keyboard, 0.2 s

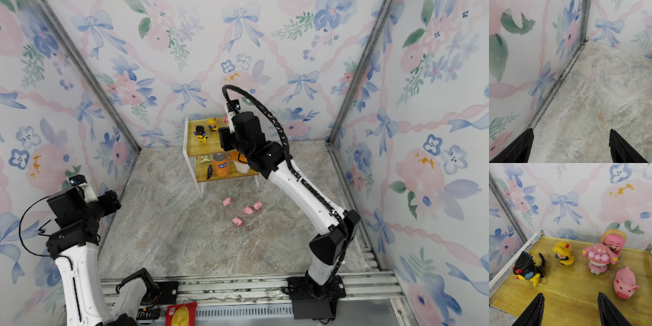R -74 474 525, -45 31 83, 89 12 44, 51. L -513 611 338, -36 57 74, 90 0 44, 77. Camera 892, -3 78 62, 100 3 0

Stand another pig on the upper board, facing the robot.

R> d11 f6 s13 k2 e2 j1 L> x1
